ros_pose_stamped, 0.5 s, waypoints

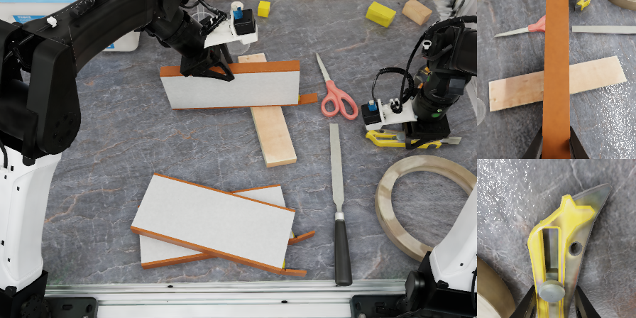R 343 -368 16, 0 -1 -100, 100 -4 0, 36. L 425 -5 115, -1 -64 -77, -100 3 -1, 22. Camera -119 -8 727, 50 -2 -87, -1 -100 2
right_pose: {position: {x: 0.3429, y: -0.3678, z: 0.0156}, orientation: {x: 0.723, y: 0.691, z: -0.003, w: 0.003}}
right_gripper: {position: 0.0357}
left_pose: {position: {x: 0.4246, y: -0.0045, z: 0.1149}, orientation: {x: 0.653, y: -0.678, z: 0.240, w: 0.239}}
left_gripper: {position: 0.0220}

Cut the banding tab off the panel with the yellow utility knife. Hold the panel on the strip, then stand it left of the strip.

right_pose: {position: {x: 0.3675, y: -0.3418, z: 0.0978}, orientation: {x: 0.815, y: 0.558, z: 0.100, w: -0.117}}
right_gripper: {position: 0.0003}
left_pose: {position: {x: 0.4180, y: 0.0052, z: 0.0873}, orientation: {x: 0.672, y: -0.674, z: 0.199, w: 0.233}}
left_gripper: {position: 0.0000}
